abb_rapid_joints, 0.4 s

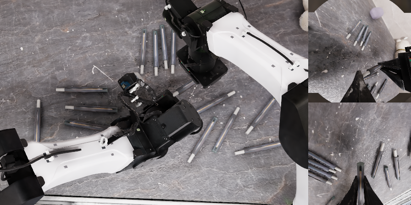R joints 33 120 95 -66 6 87, 340 -103 75, 4 -9 -100, -81 -58 2, 13. L joints -61 104 55 -6 -34 -88, 281 -18 78, 72 -16 -67, 37 -73 57, 0. Camera 6 13 838, 33 -1 -94, -2 -100 0
T_ROB_R: MoveAbsJ [33.1,120.0,95.0,-66.1,5.8,87.1], vmax, fine, tool0;
T_ROB_R: g_MoveTo 12.8;
T_ROB_L: MoveAbsJ [-61.4,103.7,55.5,-6.4,-34.3,-88.3], vmax, fine, tool0;
T_ROB_L: g_MoveTo 0.0;

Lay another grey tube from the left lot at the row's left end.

T_ROB_R: MoveAbsJ [30.6,126.5,105.6,-66.6,7.7,68.3], vmax, fine, tool0;
T_ROB_R: g_MoveTo 0.0;
T_ROB_L: MoveAbsJ [-55.5,76.3,36.9,-26.7,-21.8,-46.2], vmax, fine, tool0;
T_ROB_L: g_MoveTo 35.0;
